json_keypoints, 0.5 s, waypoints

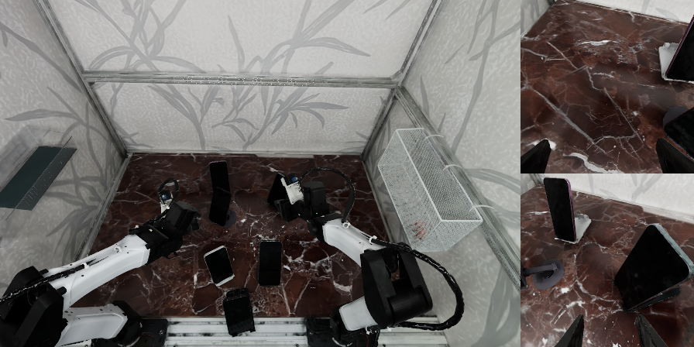R 383 -146 139, 68 48 -56, 51 -85 -11, 48. L 312 217 134, 73 23 -65, 32 -95 1, 95. Camera -116 -47 886, 64 -2 -77, 0 -100 2
{"right": {"points": [302.1, -203.6, 206.4, 365.5, -116.8, 143.1, 400.7, -174.9, 135.5]}, "left": {"points": [224.7, 188.6, 211.9, 330.1, 162.2, 135.1, 293.7, 271.0, 133.5]}}

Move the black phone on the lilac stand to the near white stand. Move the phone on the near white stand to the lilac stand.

{"right": {"points": [352.5, -110.3, 257.1, 351.7, 2.1, 203.2, 403.1, -31.4, 174.9]}, "left": {"points": [143.7, 53.1, 294.7, 215.1, 22.6, 186.7, 162.4, 124.6, 184.0]}}
